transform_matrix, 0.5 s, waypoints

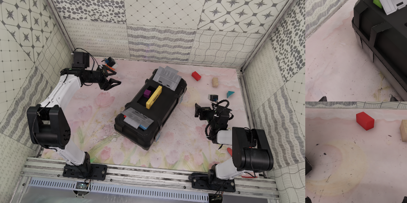R 378 -274 87, 89 17 -41, 16 -99 -6, 93. L 413 204 223, 44 -70 -56, -86 -51 -3, 63. Camera -121 -6 934, 51 2 -86, 8 -100 2
right matrix: 0.417 0.160 0.895 0.378 0.010 -0.985 0.172 -0.274 0.909 -0.062 -0.412 0.087; gripper: 0.093
left matrix: 0.263 -0.857 0.443 0.413 -0.490 -0.514 -0.704 0.204 0.831 -0.031 -0.555 0.223; gripper: 0.063

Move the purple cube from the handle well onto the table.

left matrix: 0.042 -0.998 0.042 0.383 -0.562 -0.058 -0.825 0.105 0.826 0.011 -0.564 0.241; gripper: 0.057
